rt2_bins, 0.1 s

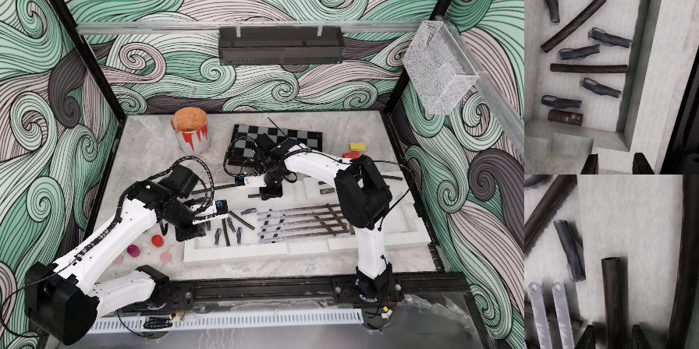R 303 -13 66, 1 25 -97, 100 1 1, 24. L 154 175 136, 6 -30 -95, -98 -21 1, 23. Camera -180 21 918, 55 -3 -83, -4 -100 1

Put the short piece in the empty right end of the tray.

0 128 128 128 128 128 126 199 128 128 128 128 128 128 191
